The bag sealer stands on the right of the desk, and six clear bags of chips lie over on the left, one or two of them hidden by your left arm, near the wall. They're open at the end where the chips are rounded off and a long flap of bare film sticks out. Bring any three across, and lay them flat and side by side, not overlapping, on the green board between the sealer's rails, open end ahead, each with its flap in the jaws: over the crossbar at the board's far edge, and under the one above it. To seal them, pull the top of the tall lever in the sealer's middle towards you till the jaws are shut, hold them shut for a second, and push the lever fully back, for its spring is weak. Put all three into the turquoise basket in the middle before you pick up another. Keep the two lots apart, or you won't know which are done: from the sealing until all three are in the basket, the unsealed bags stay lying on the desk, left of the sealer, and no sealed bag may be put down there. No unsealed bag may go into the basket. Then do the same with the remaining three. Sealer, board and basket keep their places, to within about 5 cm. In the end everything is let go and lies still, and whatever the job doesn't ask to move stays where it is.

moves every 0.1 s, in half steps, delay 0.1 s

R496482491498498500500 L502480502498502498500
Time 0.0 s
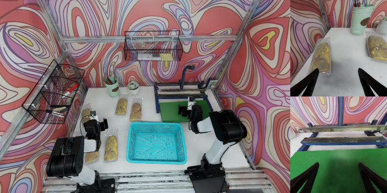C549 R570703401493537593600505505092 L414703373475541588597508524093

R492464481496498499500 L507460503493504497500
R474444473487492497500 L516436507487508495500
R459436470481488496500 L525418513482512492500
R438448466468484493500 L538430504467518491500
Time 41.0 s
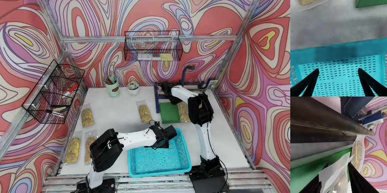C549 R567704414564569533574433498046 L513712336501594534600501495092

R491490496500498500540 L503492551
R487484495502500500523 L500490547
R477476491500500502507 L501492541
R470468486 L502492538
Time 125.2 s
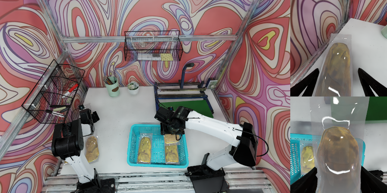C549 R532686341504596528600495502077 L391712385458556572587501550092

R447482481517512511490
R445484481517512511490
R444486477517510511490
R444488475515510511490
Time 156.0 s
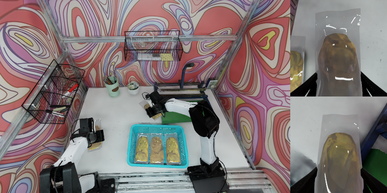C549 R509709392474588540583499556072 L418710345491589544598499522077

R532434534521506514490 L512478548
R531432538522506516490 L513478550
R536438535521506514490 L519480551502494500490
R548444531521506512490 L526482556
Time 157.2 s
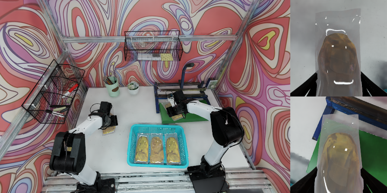C549 R545706390485589543593498538072 L436707369492590542598499520077

R535452538523504511490 L545490548500494502490
R542450542524506509490 L552490550500494502490
R542450544524506509490 L554490550501492504490
R537452541524504509490 L553490548501492504490
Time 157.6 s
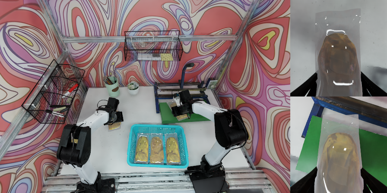C549 R554706390487589544595498532072 L444707376492590542598498521077

R539452541524504507490 L559494547501494504490
R540452543526504507490 L561496544501494504490
R537452541526504507490 L558496543501492504490
R542452542526504507490 L564500539501492504490
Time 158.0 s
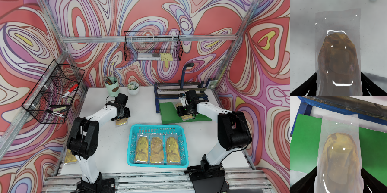C549 R564706389490589545597498525072 L457707385492590543598498521077

R544452544528504506490 L567500535501492504490
R543450546528504506490 L564502533501492506490
R543450546530504506490 L568506530503494505490
R542450550531504503490 L569508526503492505490
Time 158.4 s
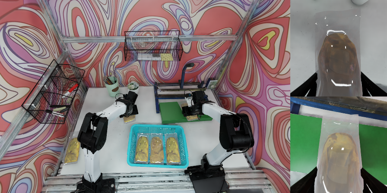C549 R572706389492589545598499520072 L468707390492589544598498522077

R542450550531504503490 L567510525503492505490
R544450552533504503490 L571512524503492505490
R546448553533504503490 L572514519504492507490
R546448553535504503490 L567516518504492507490
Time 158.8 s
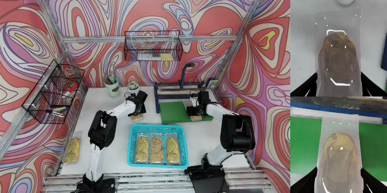C549 R581706389494588547599499514072 L481709394492588546597497523077

R557448555537506502490 L562528513504494507490
R567448555541508501490 L557538510504494507490
R569450565541508499490 L533554509504492507490
R567450574542506497490 L516564507502494508490
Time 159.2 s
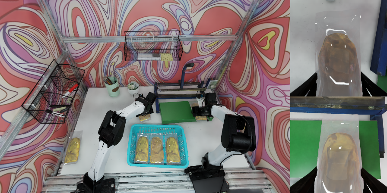C549 R591707389497586550600500505072 L493714395491588547597498523077

R545458597538502496490 L500546508504494507490
R529472606532498497490 L494524511505494505490
R515474599526496496490 L494510510505496505490
R510460602528494496490 L493508508503496505490
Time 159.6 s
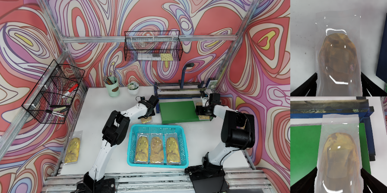C549 R598709394499584554600500501072 L495720395490588547597499524077

R507458597526496496490 L493508506503496505490
R506462595524496497490 L493510506501498506490
R505460589524496497490 L495508503
R501464580522496497490 L497508503
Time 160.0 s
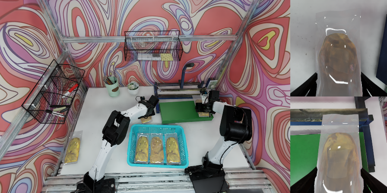C549 R599710401500584555600500501072 L494721396488587548597500525077

R501464569522498497490
R502468557520498498490
R502472547518498498490
R503478542516498499490 L502498502
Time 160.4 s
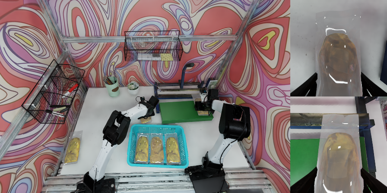C549 R599710403499584555600499502072 L494721396487587548597501526077

R502482538514498499490
R504484538514498499490
R504484538514498499490
R504482538514498499490
R502482538514498499490
R502482538514498499490
R504482538514498499490
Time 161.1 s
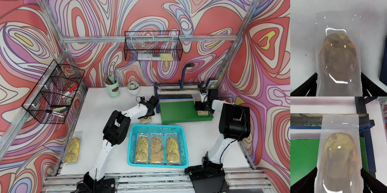C549 R599710404500583555600499502072 L494721396487587548597500526077

R500484531512498499490
R500484527512498499490
R501484522510498500490
R499484516508500498490
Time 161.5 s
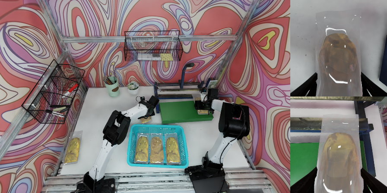C549 R599710406500582557600499502072 L494721396487587548597500526077

R499484515508500498490
R501484512506500499490
R501486512506500499490
R500488508
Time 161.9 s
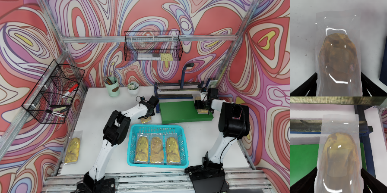C549 R599709407500581558600499503072 L494721396487587548597501526077

R499492504
R498496500
hold
hold
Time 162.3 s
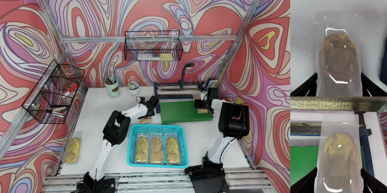C549 R599708408500580560600498503072 L494721396487587548597501526077

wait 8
R502498500500500500521 L500498500500500500516
R502498500500500500521 L500498500500500500516
R502498500500500500519 L500498500500500500515
hold
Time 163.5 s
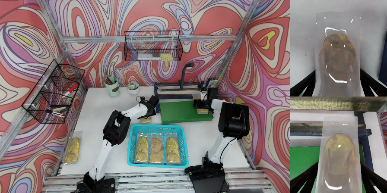C549 R599708408500580560600498503091 L494721396487587548597500526092

hold
hold
R501474496 L499478494
R500450490 L498454492
R493424485 L493424485
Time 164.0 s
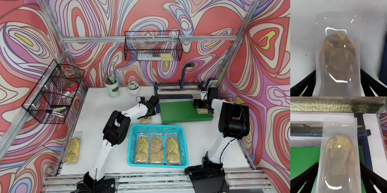C549 R599705408500580560600498503092 L494720396486587547597502526092

R486414481 L488396480
R469444480490498502500 L463398469501502496500
R452478478484496501500 L443406465501502496500
R450510478480496502500 L437434463499504496500
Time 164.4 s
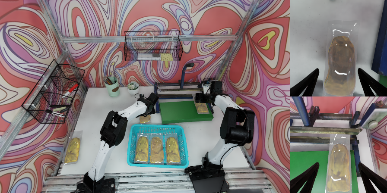C549 R597690409500576565600497504092 L492710393487587547597501525092

R450524478480498502500 L423464463496504499500
R453522483482500502500 L417484465494504499500
R451516490486500501500 L414488463495504497500
R463516492488502501500 L442480478501504494500
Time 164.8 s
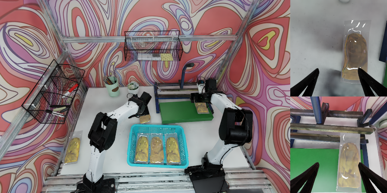C549 R588690408496580560600499508092 L480705386487589543597503523092

R465520491487502499500 L447472481505506493500
R463524492487502499500 L444472479507508492500
R452524494487500499500 L430478468503508495500
R443528494485500499500 L419480466505506495500
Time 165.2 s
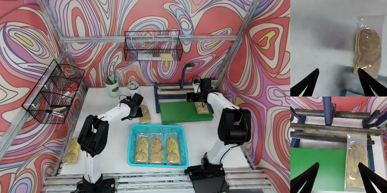C549 R580689408495580559600499510092 L470704381488590541598503521092

R441534494483500498500 L421480468507506494500
R449540493483502498500 L432484470507506494500
R447550491481502498500 L436488469507508494500
R445556489481502496500 L436492469509508496500
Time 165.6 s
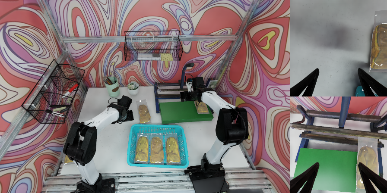C549 R570688409493581558599500513092 L456702374489591541598503520092

R451552492483502496500 L443494471507506496500
R445556491485502495500 L443494471509506496500
R443558490485502495500 L441496472511506496500
R453554490485502495500 L451498474510506498500
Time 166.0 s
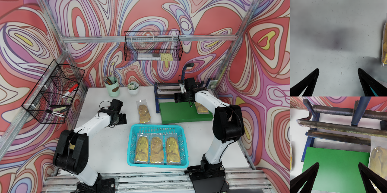C549 R559691408492583555599500515092 L446703368490590542598502518092

R445554491487502495500 L451498472512506497500
R443554492487502495500 L453498473514506497500
R453550492487502495500 L458500476512504497500
R444552487487500495500 L458498476512504497500
